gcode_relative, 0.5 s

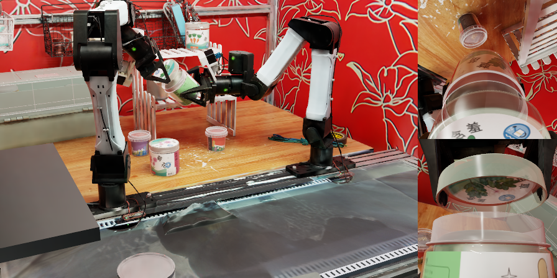R 253 21 219, 17 99 3, 93 -16 33, 81. L 247 80 270, 15 -72 -68, 92 -15 36, 83. Camera -1078 549 550, 86 -40 -33, -42 -91 0

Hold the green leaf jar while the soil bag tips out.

T1 G91 G1 X42.9 Y-35.4 Z1.7 A6.1 B40.5 C-10.9 S70.0
T2 G91 G1 X-0.6 Y4.2 Z2.9 A0.0 B0.0 C0.0 S70.1
